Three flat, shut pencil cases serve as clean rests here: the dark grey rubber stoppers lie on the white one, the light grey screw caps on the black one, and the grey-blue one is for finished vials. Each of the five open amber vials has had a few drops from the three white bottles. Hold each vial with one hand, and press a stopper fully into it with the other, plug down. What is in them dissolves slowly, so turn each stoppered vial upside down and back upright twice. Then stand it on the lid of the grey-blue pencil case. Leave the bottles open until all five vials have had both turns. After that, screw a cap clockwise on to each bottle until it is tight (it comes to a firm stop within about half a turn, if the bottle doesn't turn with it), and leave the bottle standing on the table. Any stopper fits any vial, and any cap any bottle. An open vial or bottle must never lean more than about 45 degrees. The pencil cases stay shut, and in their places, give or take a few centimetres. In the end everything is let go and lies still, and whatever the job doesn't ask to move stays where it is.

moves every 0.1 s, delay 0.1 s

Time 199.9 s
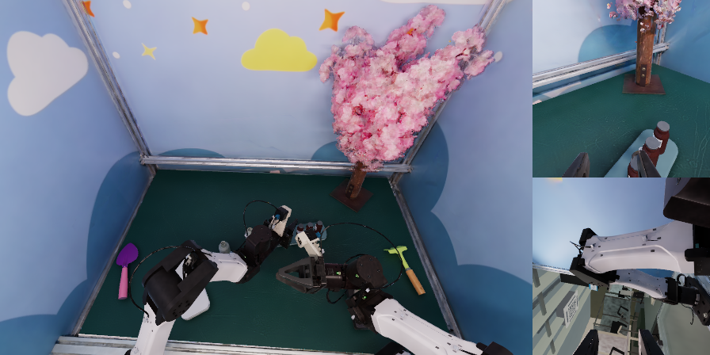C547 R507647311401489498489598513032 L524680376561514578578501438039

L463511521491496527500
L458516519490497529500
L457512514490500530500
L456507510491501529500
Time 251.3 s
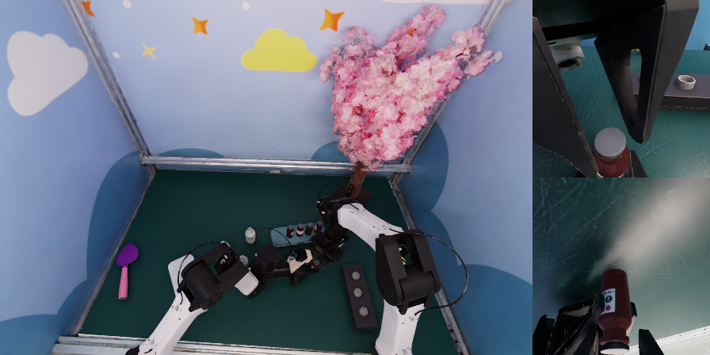C547 R543705341475593474565496424032 L545710343598516515515500401025

R500498499
R500498499
R500498499
R500498499
R505491501500499500506 L494487498
R511484504500499500506 L488473497
R513482505501499500500 L487468497
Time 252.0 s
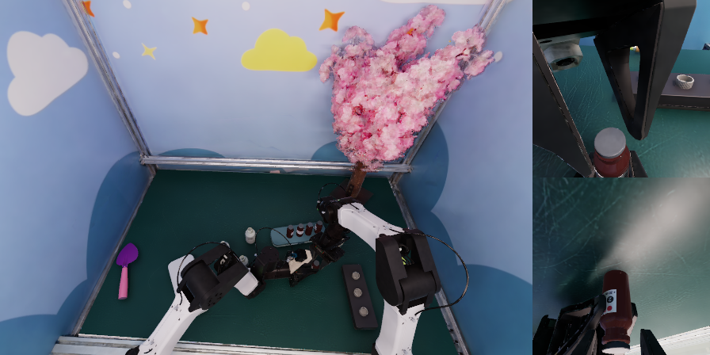C547 R544704342475593474565496424036 L544709342597517514515499401025

R524485502504496498500 L490455503
R534490496507493495500 L492451507502501499490
R534494494507492494500 L493461506
R539499490508489493500 L493474510501503504490
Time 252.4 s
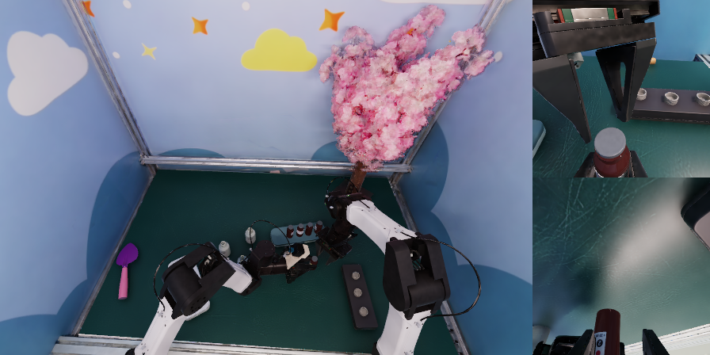C547 R550699343476595480567501425037 L542697342598516513514499401025

R542503490510487491500 L492489514501506508490
R542506490510488491500 L492496517502507510490
R544506492512487490500 L487497522503510510490
R544508493513486489500 L483497522504514511490
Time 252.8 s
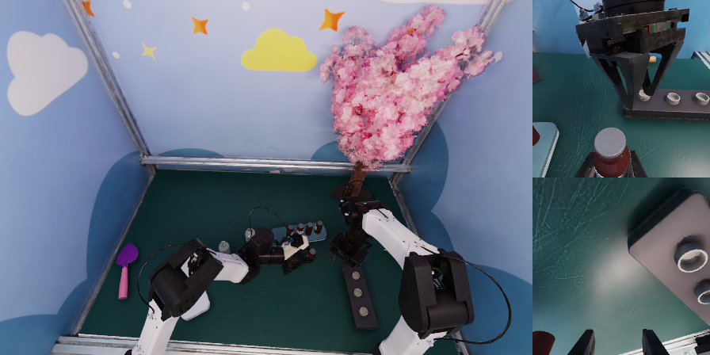C547 R561698338485598486573502432037 L539694346597523509509500400025

R539509494511487489500 L484497519503515510490
R531515497508489490500 L477495517502517508490
R524521501507491492500 L471496513499520506490
R520524501505493494500 L470498509497519505490
